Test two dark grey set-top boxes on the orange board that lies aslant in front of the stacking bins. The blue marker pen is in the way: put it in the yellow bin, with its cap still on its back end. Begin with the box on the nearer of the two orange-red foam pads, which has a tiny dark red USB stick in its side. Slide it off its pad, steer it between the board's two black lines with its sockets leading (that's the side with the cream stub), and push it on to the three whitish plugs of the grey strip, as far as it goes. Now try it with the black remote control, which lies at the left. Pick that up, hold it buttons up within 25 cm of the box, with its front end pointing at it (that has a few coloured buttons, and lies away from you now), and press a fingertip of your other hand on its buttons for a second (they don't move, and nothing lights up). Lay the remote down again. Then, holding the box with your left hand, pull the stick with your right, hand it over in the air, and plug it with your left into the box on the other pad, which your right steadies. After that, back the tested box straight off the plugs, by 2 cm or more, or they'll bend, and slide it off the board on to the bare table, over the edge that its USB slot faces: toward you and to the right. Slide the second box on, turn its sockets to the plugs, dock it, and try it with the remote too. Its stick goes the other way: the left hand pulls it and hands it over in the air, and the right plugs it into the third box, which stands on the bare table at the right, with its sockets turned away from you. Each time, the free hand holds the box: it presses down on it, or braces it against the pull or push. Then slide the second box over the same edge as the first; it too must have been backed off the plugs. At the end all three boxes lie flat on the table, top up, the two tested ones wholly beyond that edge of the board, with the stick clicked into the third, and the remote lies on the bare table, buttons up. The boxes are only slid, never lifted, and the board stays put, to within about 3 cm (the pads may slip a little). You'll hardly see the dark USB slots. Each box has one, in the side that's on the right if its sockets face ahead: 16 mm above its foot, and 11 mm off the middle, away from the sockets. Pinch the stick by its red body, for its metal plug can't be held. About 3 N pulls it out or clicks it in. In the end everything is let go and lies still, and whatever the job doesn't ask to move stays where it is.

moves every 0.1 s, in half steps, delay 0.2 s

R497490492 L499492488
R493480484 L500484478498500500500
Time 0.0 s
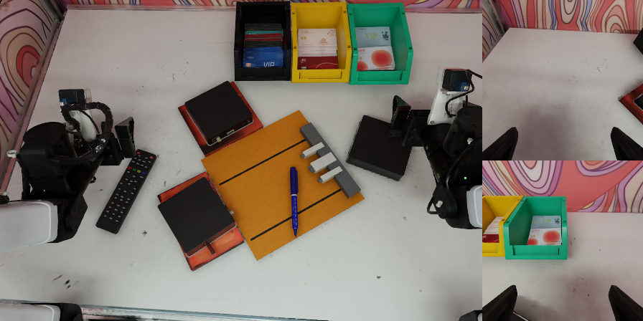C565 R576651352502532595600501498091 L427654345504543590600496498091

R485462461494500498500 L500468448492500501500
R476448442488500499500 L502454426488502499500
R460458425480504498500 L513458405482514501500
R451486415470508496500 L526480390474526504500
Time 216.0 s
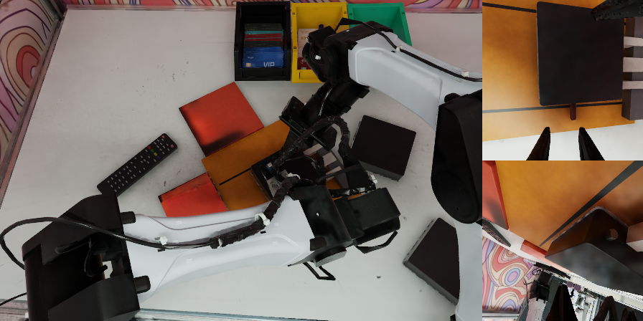C565 R509657325442574466577537449000 L518662299497590544584479549026

R490500497 L519508481487504489500
R492500497 L519508481487504491500
R494500498 L517508481487504491500
L517506485489504491500
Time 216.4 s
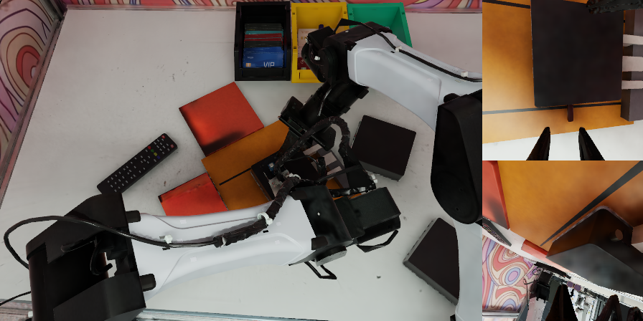C565 R508657325441573466577538449000 L519662299498590543584478549026

L513504487491502493500
L507502491496502496500
L504498496
hold
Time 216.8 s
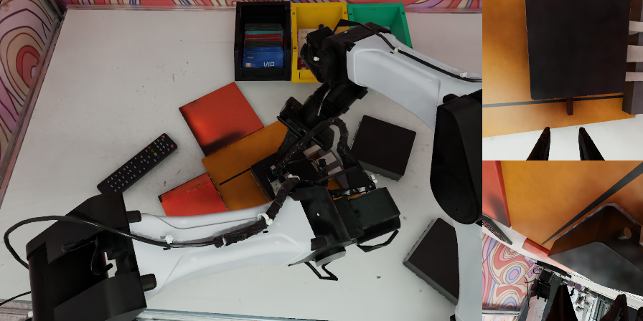C565 R508656325440573466577539449000 L521663297502592539584478549026

hold
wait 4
R500506500508488505500 L500502504
R500508500519476511500 L501506508
R500512500536454519500 L503510510
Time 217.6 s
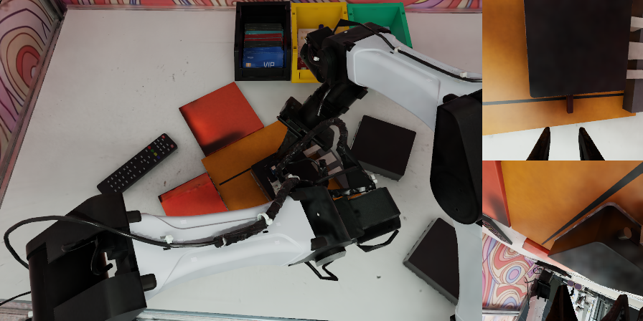C565 R508656325440573466577539450000 L521663297502592538584478549026

R498516500548438528500 L503514512
R498520500546440527500 L503518514502498500495
R498520500540448523500 L501524516502496500495
R498522500531460518500 L501526518
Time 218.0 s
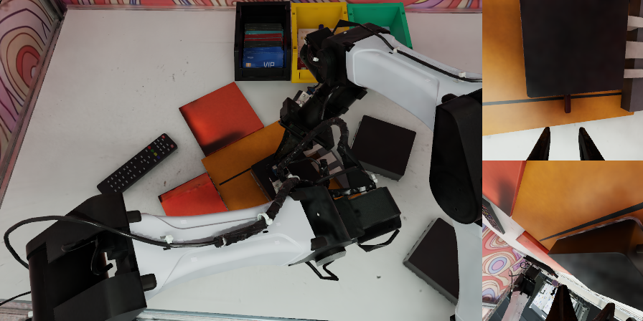C565 R508657325441572465581554476000 L522664298503592539584477548024

R496526500525470514500 L499526518
R498530500515480509500 L499524516
R500534498508488503500 L499524516
R500528498504492502500 L499518512
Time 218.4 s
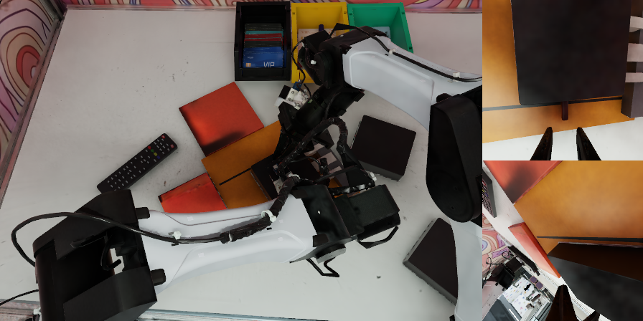C565 R507659325441573465578562496000 L522666299503592539584476549022

R502520496 L499516510
R502516498 L497514508
R502514498 L497512508
R502514498 L497512508
